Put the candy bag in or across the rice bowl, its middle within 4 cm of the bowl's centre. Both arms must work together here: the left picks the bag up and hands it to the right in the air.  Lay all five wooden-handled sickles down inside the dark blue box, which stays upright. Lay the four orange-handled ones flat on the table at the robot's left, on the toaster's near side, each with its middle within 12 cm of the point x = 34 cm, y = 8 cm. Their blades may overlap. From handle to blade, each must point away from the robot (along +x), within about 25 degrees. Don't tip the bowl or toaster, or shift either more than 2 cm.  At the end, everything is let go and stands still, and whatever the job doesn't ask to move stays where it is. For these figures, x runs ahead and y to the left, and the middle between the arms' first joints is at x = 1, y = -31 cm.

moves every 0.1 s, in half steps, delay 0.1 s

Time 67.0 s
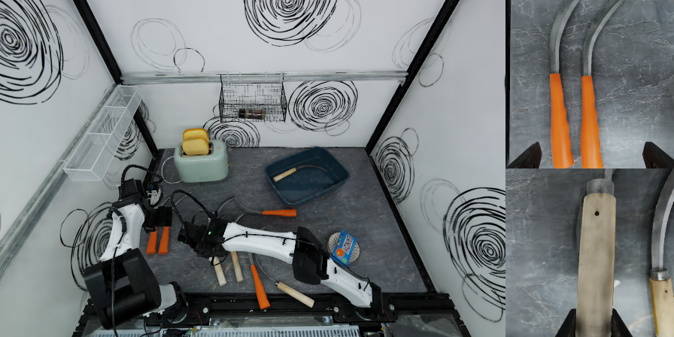C550 R465705328485595528599513509025 L412693348496593535600501508080

R540436560508522512490 L521504458493510495508
R552426570509526513490 L519502459495508496505
R544424565509524513490 L516502465496506497500
R544422569512524514490 L513508473496506497500
R546428568512524514490 L512514480494504496500
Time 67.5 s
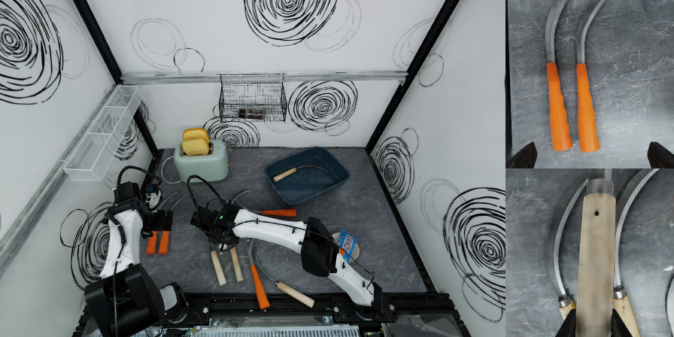C550 R474701337488595529599513497025 L414690343498593536600501504088

R558434574511526512490 L511518483494502496500
R548440563511524512490 L510516484494502496500
R548444568513524512490 L510516484494502496500
R551448568513526512490 L510516484494502496500
R559452575513528512490 L508516485
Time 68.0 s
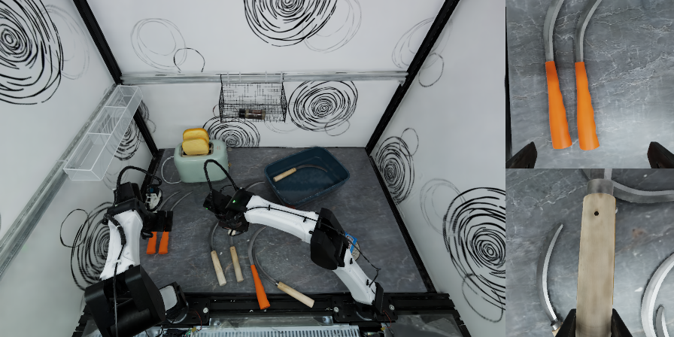C550 R483698348490594531598515485025 L414690343498593535600501503088

R549452565513524512490 L509516487
R551452568515524512490 L509516487
R551452568515524512490 L509516487
R559454575515528512490 L509516487
R548452568513524512490 L509516487
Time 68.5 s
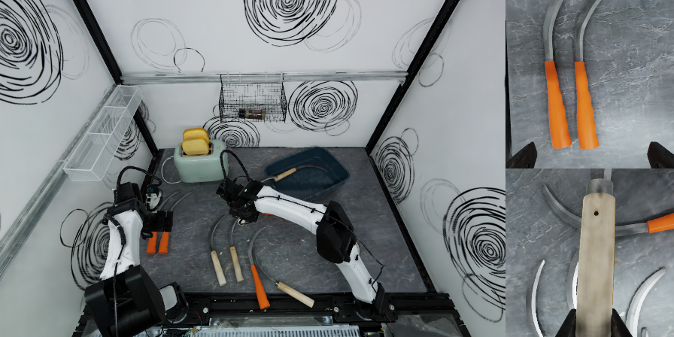C550 R493698358493594533595516473025 L414690343499594535600500503088

R552454570514526511490 L507512487
R553454569514524511490 L505506493
R559454575514528511490 L503502496
R553454565514524511490
R554454567514524511490
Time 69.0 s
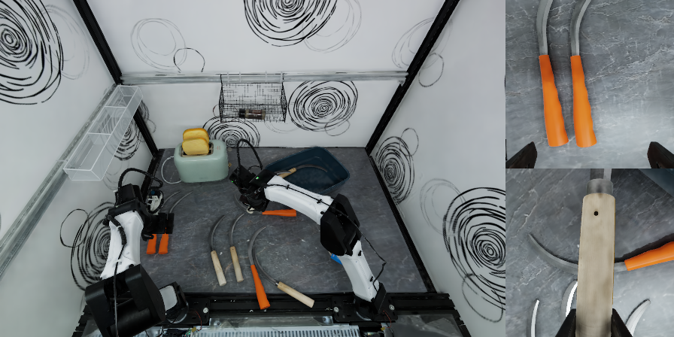C550 R502697370496594535590518461025 L415692341500594533600499502088

R554454567516524510490
R560454573516526510490
R552454563515524508490
R554452567515524508490
R552452570515526508490
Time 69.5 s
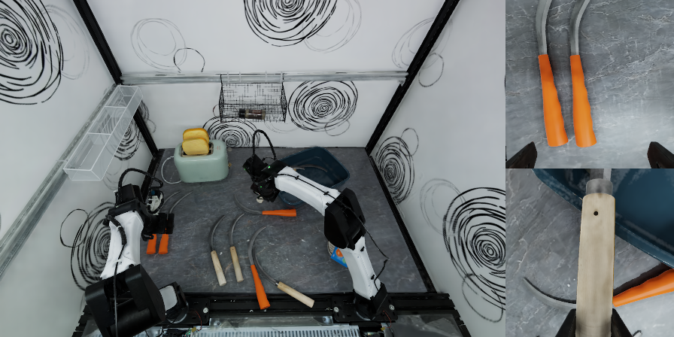C550 R513697381499593537584521450025 L415692341500594533600499502088

R559454580515528508490
R552464568513524507490
R558482565508524503490
R559492562505524502490
R563490571505528502490
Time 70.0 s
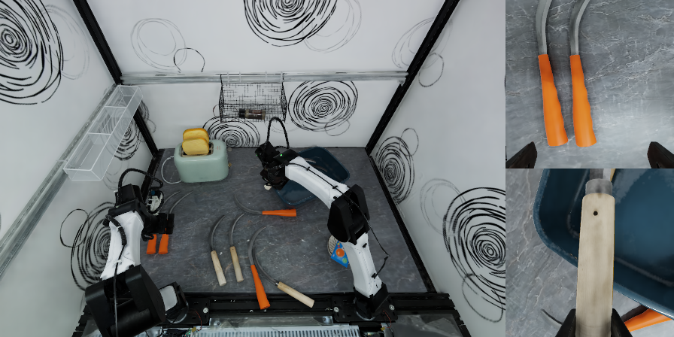C550 R521692393500591542576527441025 L415692341500594533600499502088

R557486559505524502490
R554484553505524502490
R550486544505520502490
R545486544505520502490
R545488540504518500490
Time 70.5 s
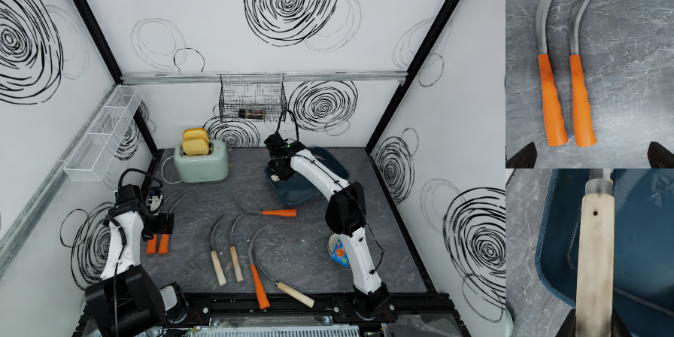C550 R530691403503590543568529433025 L415692341500594533600499502088

R541490537504518500490
R534490527504514500490
R530490523504512498490
R526488520504512498490
R527488522506512499490
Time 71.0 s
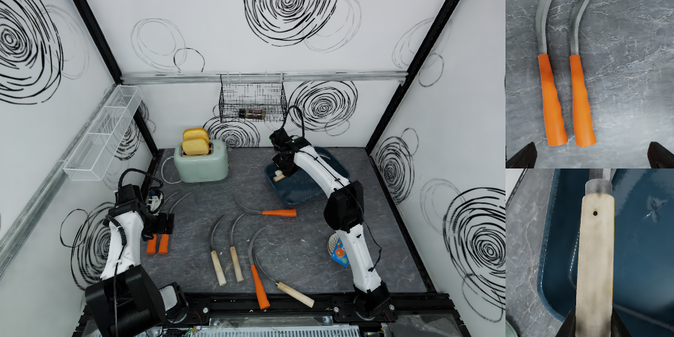C550 R534691409505590542564530429025 L415692341500594533600499502088

R529490521504512500490
R532490522504512498490
R529490521504512498490
R524492517504510498490
R521494510504510498490
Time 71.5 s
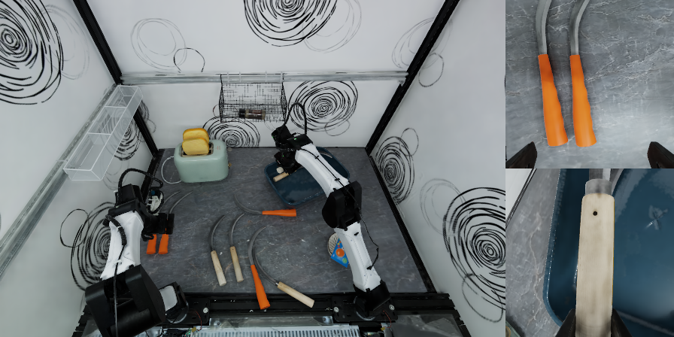C550 R537690411506590543561530427025 L415692341500594533600499502088

R517492507505508497490
R516490510506508499490
R516490510506508499490
R516488510506508499490
R516488510506508499490
